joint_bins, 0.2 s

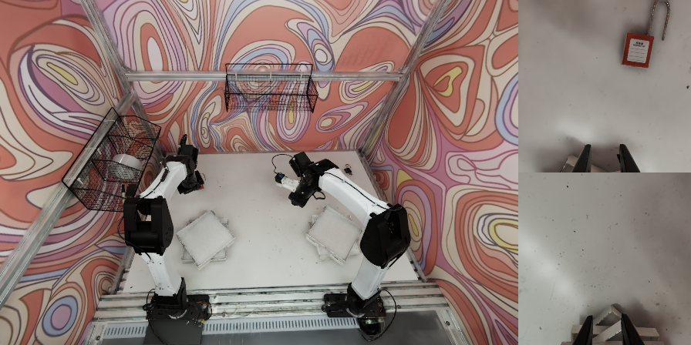R joints 28 103 91 -65 -3 -27, 341 -119 147, 17 16 -97, 81 -58 5, 23. L joints -2 107 91 -57 -10 -31, 419 319 119, 26 18 -95, 52 -86 -2, 24. Camera -118 37 871, 64 -1 -77, -1 -100 1

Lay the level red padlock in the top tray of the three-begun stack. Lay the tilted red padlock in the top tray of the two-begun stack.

97 131 132 115 132 85 64 130 157 159 129 129 138 63
